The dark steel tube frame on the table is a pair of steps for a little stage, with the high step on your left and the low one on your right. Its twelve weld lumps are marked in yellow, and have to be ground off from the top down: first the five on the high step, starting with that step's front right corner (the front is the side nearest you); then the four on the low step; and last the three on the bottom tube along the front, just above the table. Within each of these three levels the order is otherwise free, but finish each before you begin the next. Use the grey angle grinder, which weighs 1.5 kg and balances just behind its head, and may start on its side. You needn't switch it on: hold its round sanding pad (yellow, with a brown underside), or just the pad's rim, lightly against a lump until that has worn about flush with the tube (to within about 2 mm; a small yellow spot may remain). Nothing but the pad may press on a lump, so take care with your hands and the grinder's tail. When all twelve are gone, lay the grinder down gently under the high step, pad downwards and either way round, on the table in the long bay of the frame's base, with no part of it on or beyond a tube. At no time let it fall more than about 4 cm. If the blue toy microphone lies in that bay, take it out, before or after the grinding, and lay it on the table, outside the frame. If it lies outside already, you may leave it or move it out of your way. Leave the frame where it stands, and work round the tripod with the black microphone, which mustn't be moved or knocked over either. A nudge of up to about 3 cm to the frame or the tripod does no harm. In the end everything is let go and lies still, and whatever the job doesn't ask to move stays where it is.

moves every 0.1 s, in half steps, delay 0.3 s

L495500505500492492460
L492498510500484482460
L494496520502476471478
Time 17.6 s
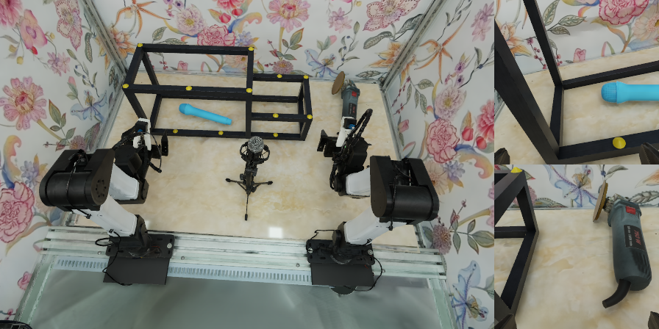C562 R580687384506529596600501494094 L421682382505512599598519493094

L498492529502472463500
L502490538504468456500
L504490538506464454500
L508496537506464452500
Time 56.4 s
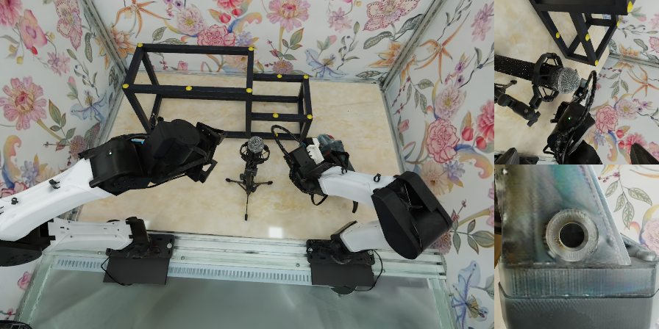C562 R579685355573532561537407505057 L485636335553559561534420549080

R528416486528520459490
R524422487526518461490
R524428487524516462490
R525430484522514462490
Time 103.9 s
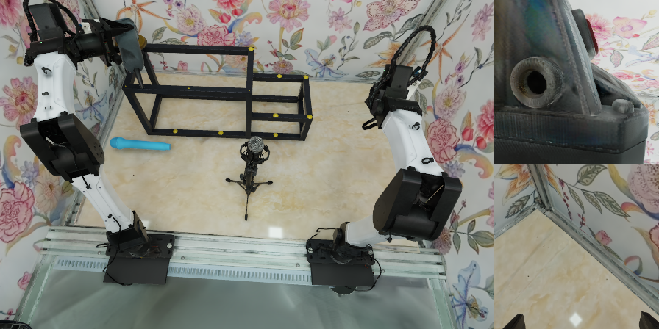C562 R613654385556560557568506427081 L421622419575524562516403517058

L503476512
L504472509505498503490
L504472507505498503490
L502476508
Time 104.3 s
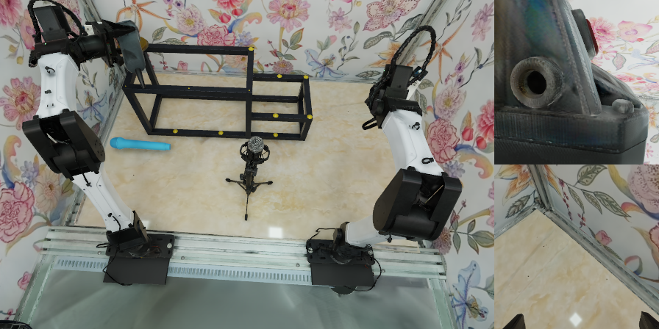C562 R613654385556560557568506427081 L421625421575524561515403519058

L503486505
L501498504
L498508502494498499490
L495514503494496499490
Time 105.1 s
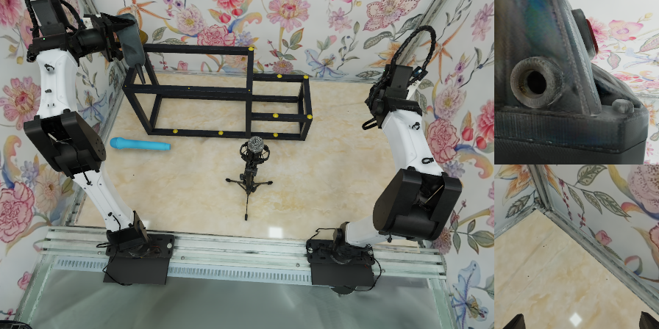C562 R613654385556560557568506427081 L421621422575523562517403516058

hold
L503514497500506498490
L505526497499512496490
L505542497496512493490
L503556497492514492490
L503580503479510488490
L500588510470504486490
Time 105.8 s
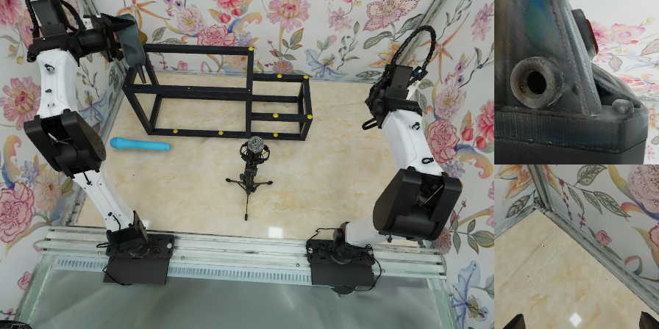C562 R613654385556560557568506427081 L421622422574524563517403517058

L503574505472502486490
L502576498468500485490
L501596494457498483490
L501592487457498483490
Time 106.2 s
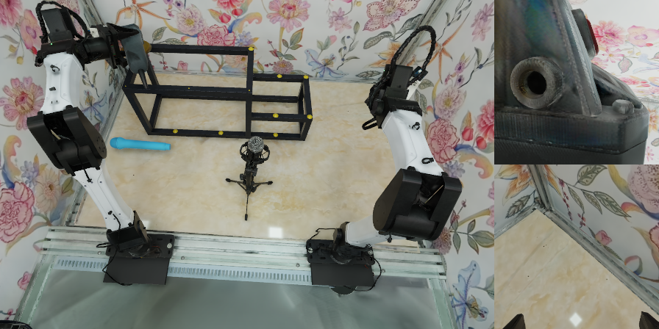C562 R613654385556560557568506427081 L421630424576526560515404522058

L502590481457498483490
L501590475455498483490
L502588471451496482490
L502586465447494481490
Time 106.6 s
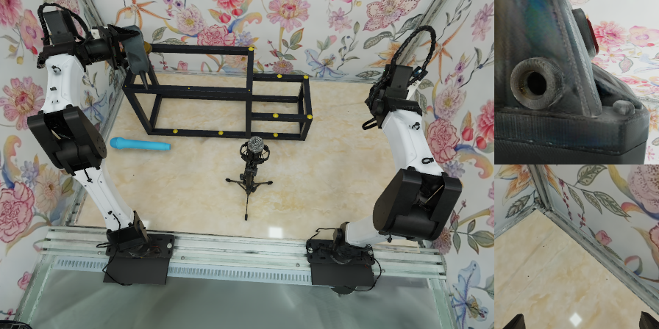C562 R613654385556560557568506427081 L421631424576525560515403521058

L503588460445494482490
L504588456442494480490
L504588452440494479490
L503586448439494477490
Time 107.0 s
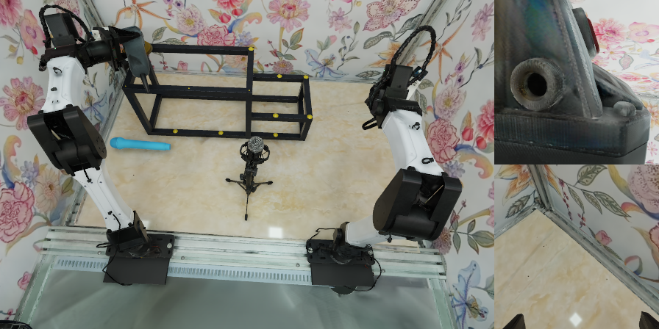C562 R613654385556560557568506427081 L421632424577523559516403518058

L504584446437494475490
L506552452452498480490
L507518459467502483490
L509482459477504487490
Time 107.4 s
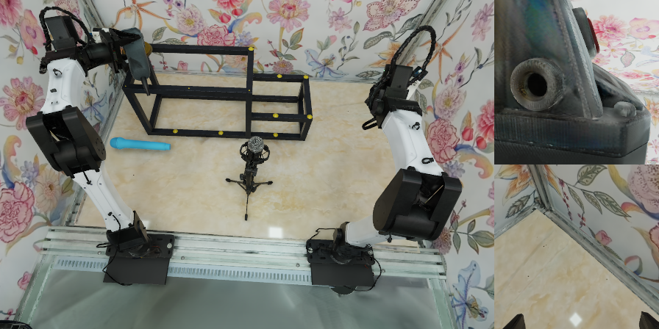C562 R613654385556560557568506427081 L421633423577523560518403515058

L513446456487508489490
L526432443485512489490
L539424436488516492490
L554424420494522493490
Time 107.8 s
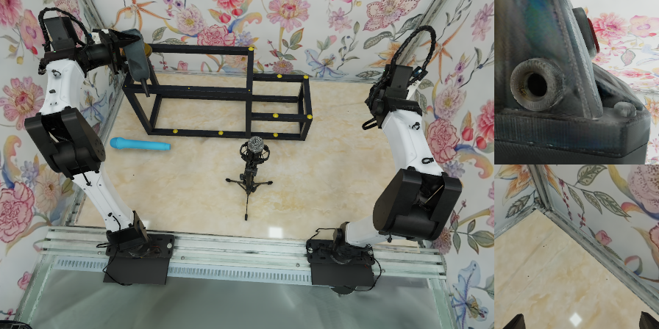C562 R613654385556560557568506427081 L421632421577524559517403517058

L562430410501528494490
L572440400503532493490
L581438384504536491490
L584426373510538490490
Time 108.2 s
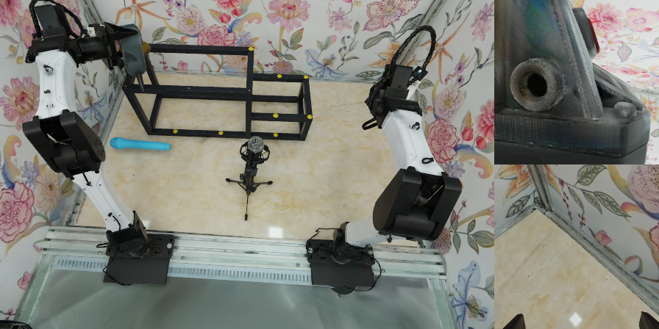C562 R613654385556560557568506427081 L423625416578527556517404523058

L567420387513532487490
L566422385513532485490
L568438380510534479490
L572460373503538479490
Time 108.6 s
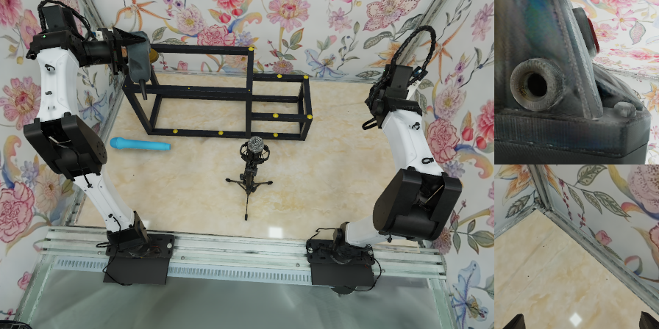C562 R613654385556560557568506427081 L430625408581531549522405524058

L574474373499538476490
L574482371496538474490
L571484369496538472490
L569480370495536470490
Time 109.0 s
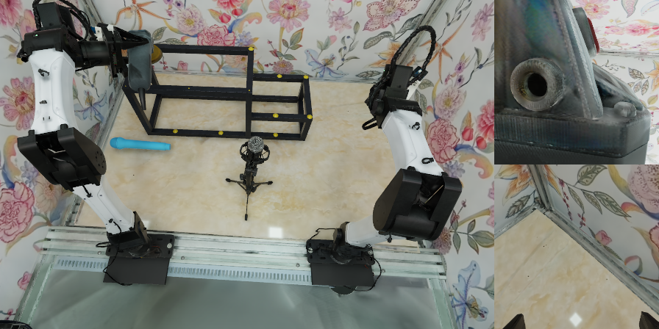C562 R613654385556560557568506427081 L436619397584530544527405514058

L567480368497536468490
L566482366496536466490
L565484371494534464490
L564490373492532463490
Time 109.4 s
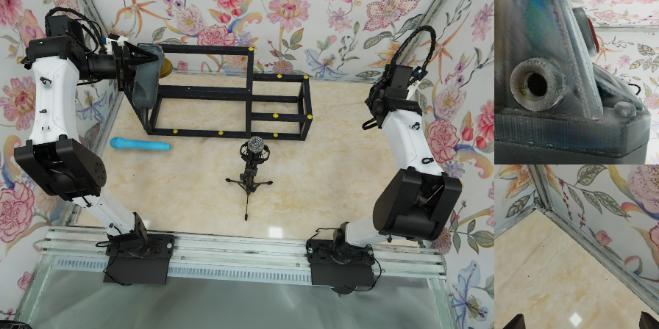C562 R613654385556560557568506427081 L444621385588532535531405509058

L560496376489532461490
L557498381487530462490
L553506388487530462490
L552514392487530462490
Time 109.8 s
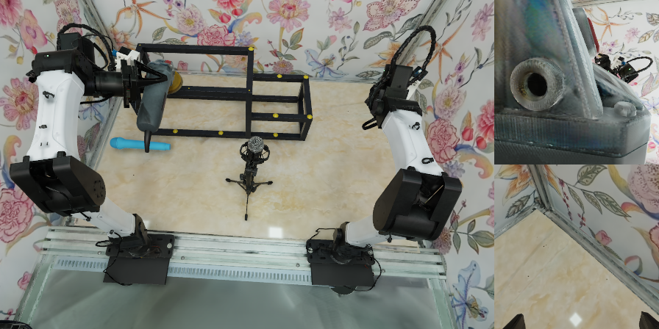C562 R613654385556560557568506427081 L450624371590534526535406500058

L547516397485528460490
L542528411481526461490
L536536422478522464490
L534542431476520464490
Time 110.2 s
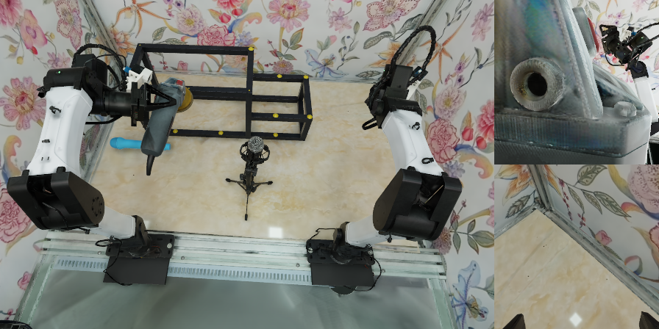C562 R613654385556560557568506427081 L456632359592535517537408489058

L529548444474516467490
L524550454475514469490
L521554465473512471490
L516564472469510472490
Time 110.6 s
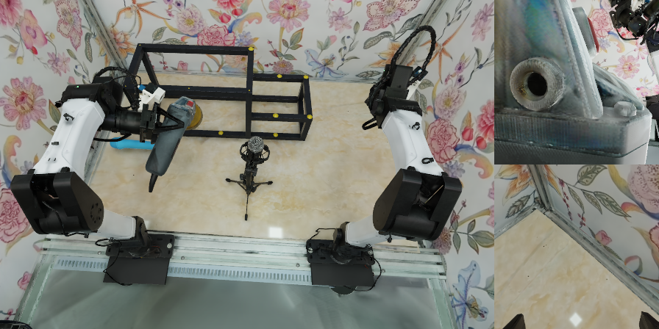C562 R613654385556560557568506427081 L459643351593535506536409481058

L515574476464508475490
L513580475462508476490
L510578473460506478490
L510574471460506478490
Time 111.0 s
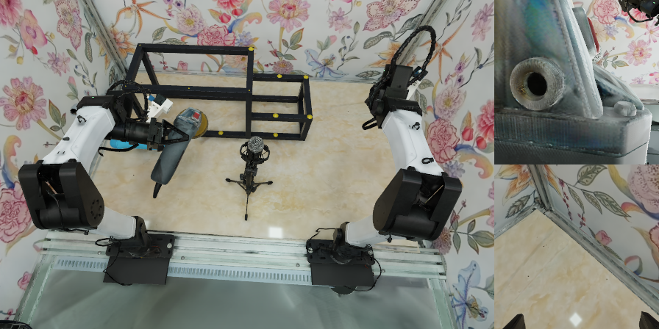C562 R613654385556560557568506427081 L460655351594535502534411471058

L511570467459504481490
L511542459456502479490
L512534452454500478490
L513524448451500474490
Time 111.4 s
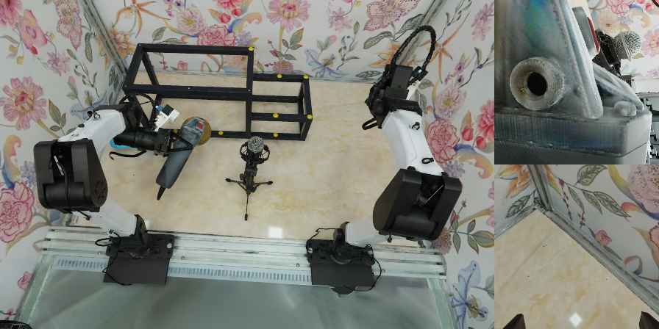C562 R613654385556560557568506427081 L459670354593538498535413466058

L512526446447500475490
L512524442443498476490
L513516440443496476490
L512506436441496474490
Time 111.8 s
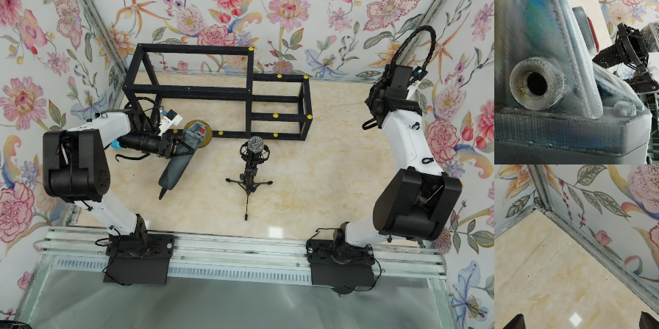C562 R613654385556560557568506427081 L458679356592540497536416460058

L514500435439496473490
L516500433435494474490
L515498431433494474490
L515496431433492474490
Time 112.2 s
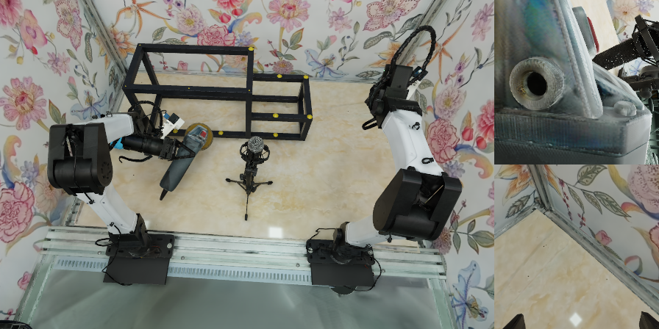C562 R613654385556560557568506427081 L458685357591541496536417458058

L515494429430492473490
L514490427432492472490
L514484427433492474490
L514478427435492474490
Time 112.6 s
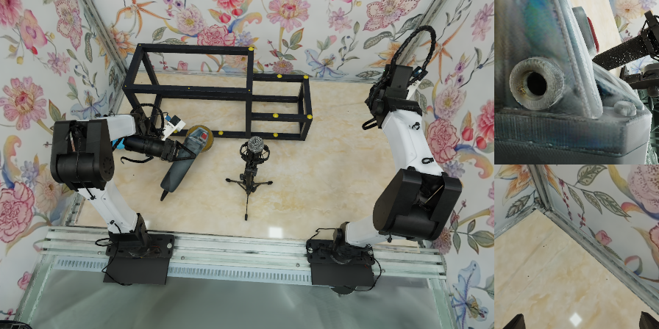C562 R613654385556560557568506427081 L458688357591541495536416458058

L515478429433492474490
L514478427433492474490
L514476427433492474490
L515472429435490474490
L515462439439490475490
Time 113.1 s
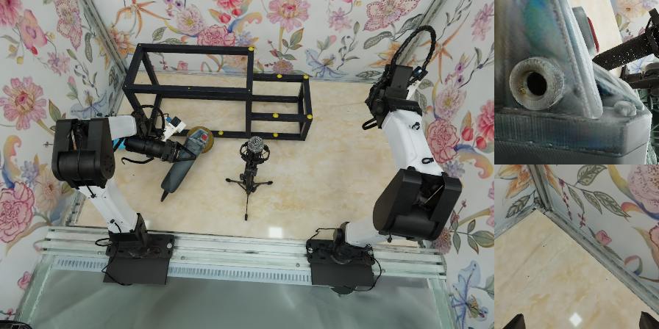C562 R613654385556560557568506427081 L458689357591541494535416459058

L516450451447490475490
L514446462452490476490
L513448466456490479490
L513452468457492481490
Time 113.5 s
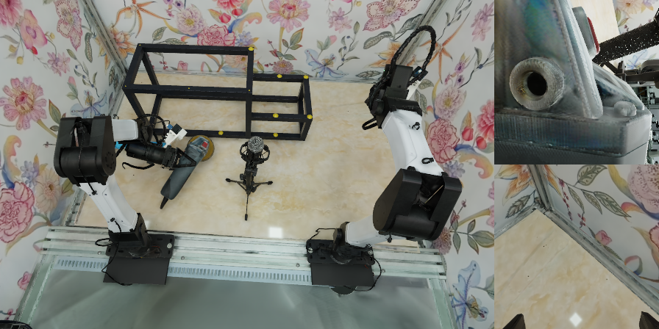C562 R613654385556560557568506427081 L458693352591539491534412466058

L512456471461492482490
L513458475464492484490
L512460479467492483490
L511462483472492484490
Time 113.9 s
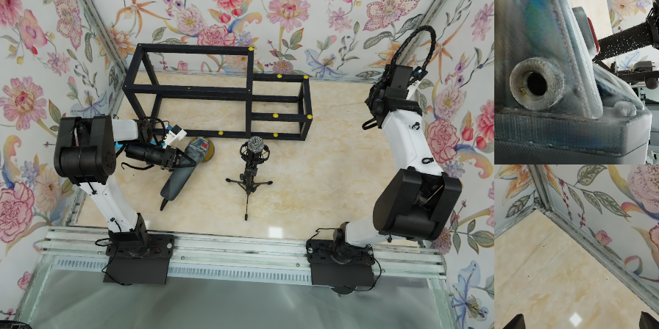C562 R613654385556560557568506427081 L458691351592537489532410471058

L511464485474492485490
L510468490479492486490
L509470494482492485490
L510472498487492487490
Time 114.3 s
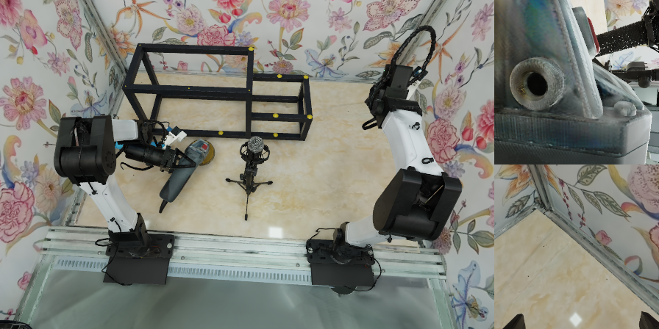C562 R613654385556560557568506427081 L458690349593535487531408477058

L508474500489492488490
L507478505493492487490
L508480506497494488490
L508482508499494488490
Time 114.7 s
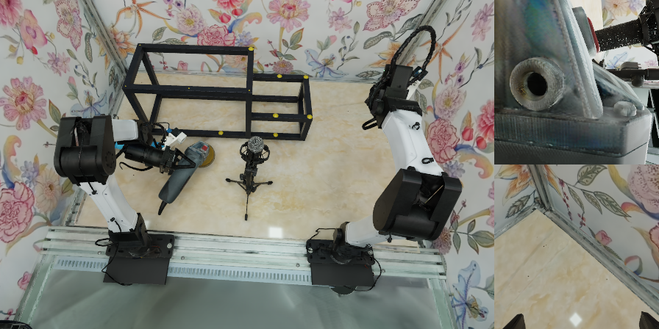C562 R613654385556560557568506427081 L459689347593533486531406483058

L506484509502494489490
L505484511502494489490
L507484511502494489490
L507484511502494489490
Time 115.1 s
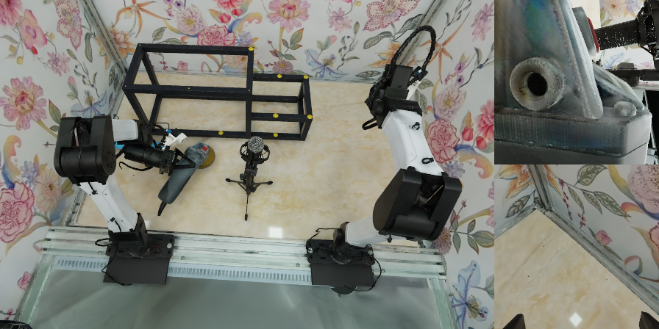C562 R613654385556560557568506427081 L459688347594532485530406486058

L507486511504494491490
L505486511504494491490
L505486511504494491490
L505486511504494491490
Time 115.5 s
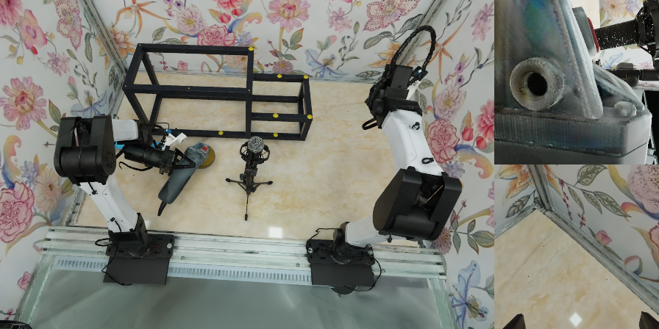C562 R613654385556560557568506427081 L459688347594532485530406486058

L507486511504494491490
L507486511504494491490
L494476501509504494490
L484468493512514499490
L470482496516516498490
L461508499516516500490
L465540491504510501490
L476556485495508505490
L489556480491510506490
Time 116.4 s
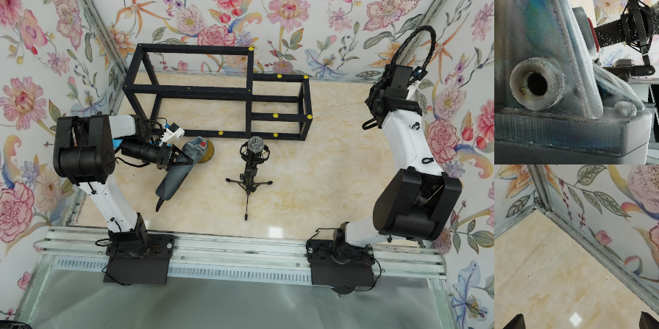C562 R613654385556560557568506427081 L457684349594531486527407476058

L494552481493508506490
L495542479493508504490
L497540478493506504490
L497538476493506504490
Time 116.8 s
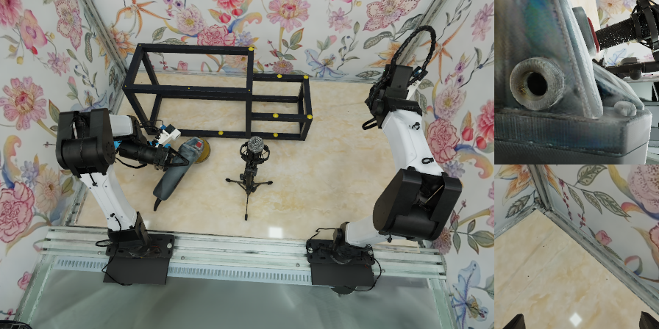C562 R613654385556560557568506427081 L454689350594531486526407474058

L499538476493506504490
L499534476491506504490
L497534478493506504490
L497532478493504504490
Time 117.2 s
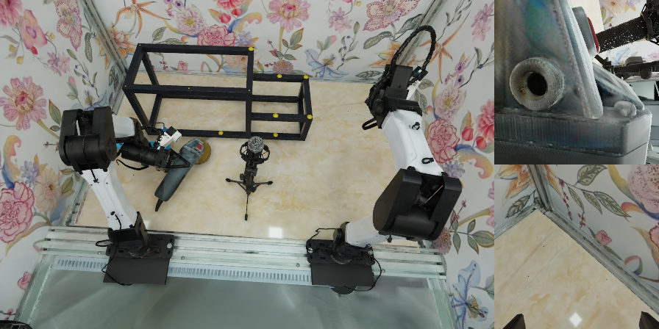C562 R613654385556560557568506427081 L453693351594531486526408472058

L499532478490504502490
L499528478492504502490
L498526480493504504490
L498524480497504503490
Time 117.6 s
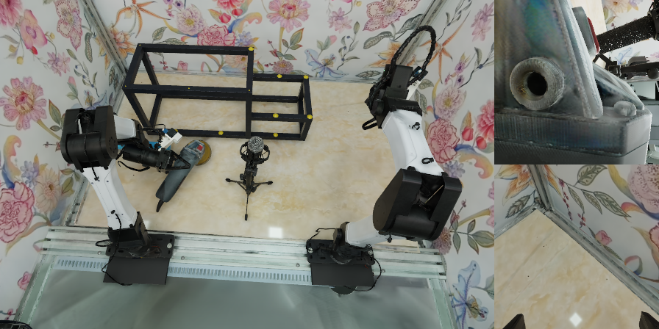C562 R613654385556560557568506427081 L453696351594531486526408472058

L498522482497504503490
L498522480497504503490
L498522482497504503490
L498520484498506502490
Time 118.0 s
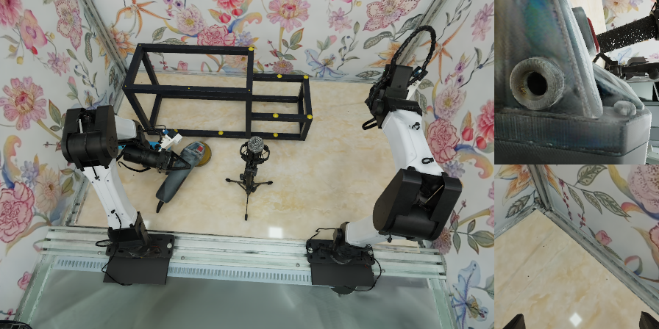C562 R613654385556560557568506427081 L453696351594531486526407474058

L497516488
L496514491503506503490
L496514493503506503490
L496514493503506505490
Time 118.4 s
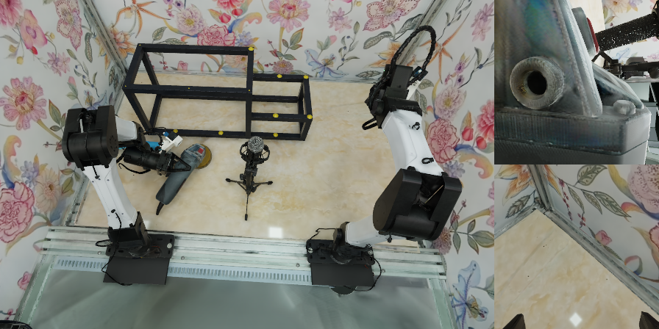C562 R613654385556560557568506427081 L454697350594530485526406476058

L496514493503506505490
L496514493503506505490
L496514493503506505490
L496512493503506505490
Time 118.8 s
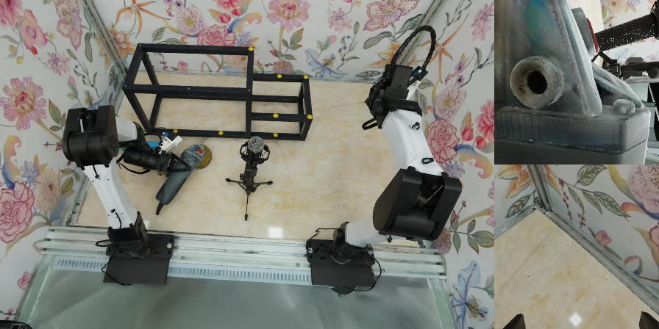C562 R613654385556560557568506427081 L454697350595529486525406477058

L497512495503506505490
L497512495503504505490
L497512495503504505490
L497512495503504505490
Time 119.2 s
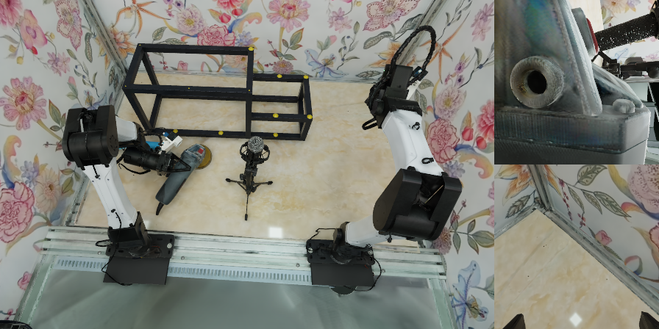C562 R613654385556560557568506427081 L454697349595529485525406477058

L497512495503504505490
L497512497503504505490
L497512497503504505490
L497512497503504505490
L497510497503504505490
L498510498503504505490
L498510498503504505490
L496510499503504505490
L496510499503504505490
L496510499501504506490
L496510499503504505490
L496510499501504506490
L497508497
L497508497
L498512500500502502490
L498514502500500500490
L498514502500500500523
L498514502500500500523
L498512502500500500521
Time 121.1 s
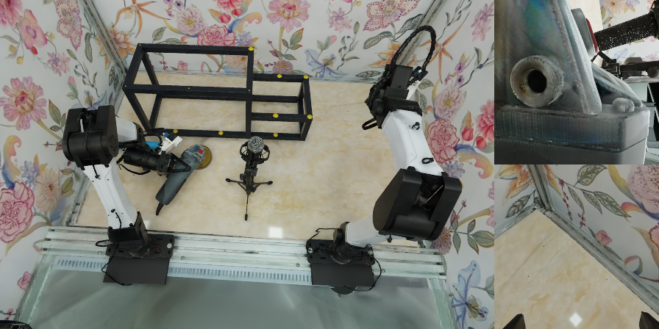C562 R613654385556560557568506427081 L454697349595528486525406477058

L507488503486492491500
L509484502483490489500
L509484502483490489500
L509484502483490489500
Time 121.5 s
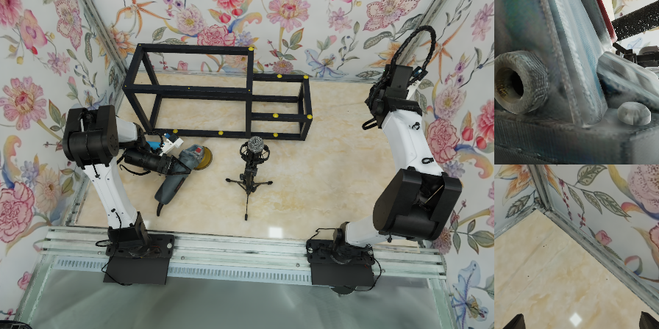C562 R613654385556560557568506427081 L453701349592534484528410468079

L509484502483490489500
L509484502483490489500
L507484503483490489500
L509484502483490489500
L509484502483490489500
L509484502483490489500
L509484502483490489500
L509484502483490489500
L509484502483490489500
L507484503483490489500
L509484502483490489500
L509484502483490489500
L509478502483490489500
L507470503483490489500
R480498502501496504500 L502468498487490497508
R460498505502492508500 L497466495491490504508
R434494507505484511500 L482462492494492508505
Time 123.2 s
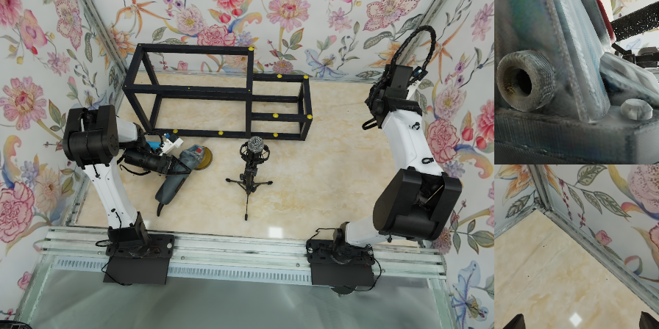C562 R613654385556560557568506427081 L453701349593534484527409469079

R412488508507480515500 L470458494494494508500
R417484504507480515500 L469454499493492504500
R414484501507480515500 L471450498492494500500
R414488501507480515500 L473444498493496497500
